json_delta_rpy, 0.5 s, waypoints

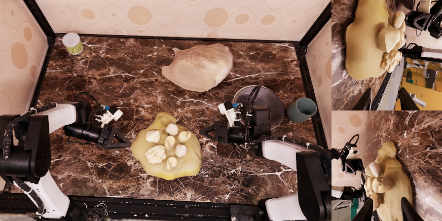R 276 -137 75, 24 88 -42, 15 -46 -88, 43. L 238 142 79, -20 -90 -38, -11 -36 93, 41. Camera -2 8 866, 42 -1 -91, -1 -100 0

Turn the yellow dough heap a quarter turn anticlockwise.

{"right": {"position": {"x": -19.8, "y": -6.1, "z": -23.4}, "rotation": {"roll": -2.5, "pitch": -9.9, "yaw": 5.9}}, "left": {"position": {"x": 10.8, "y": 8.2, "z": -24.7}, "rotation": {"roll": 2.3, "pitch": -0.6, "yaw": -1.7}}}
